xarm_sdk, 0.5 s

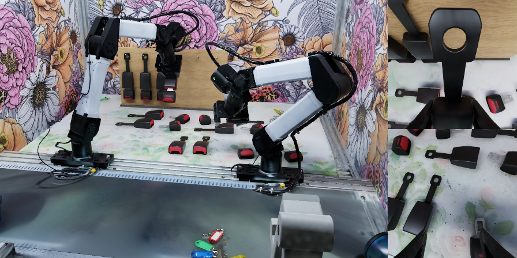R 165 -157 109, 57 22 -79, 28 -96 -7, 67. L 460 102 195, 62 1 -78, 1 -100 0, 47. Camera -1079 -254 595, 91 16 -38, 17 -99 0
right.set_servo_cartesian([164.6, -157.0, 108.9, -174.7, -37.4, 12.9])
right.set_gripper_position(620)
left.set_servo_cartesian([460.2, 101.6, 195.3, 179.7, -38.7, 1.0])
left.set_gripper_position(433)

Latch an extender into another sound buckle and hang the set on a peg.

right.set_servo_cartesian([144.7, -226.3, 68.2, -179.9, -22.1, 16.8])
right.set_gripper_position(630)
left.set_servo_cartesian([494.4, 91.5, 209.8, 179.1, -45.5, 1.9])
left.set_gripper_position(21)
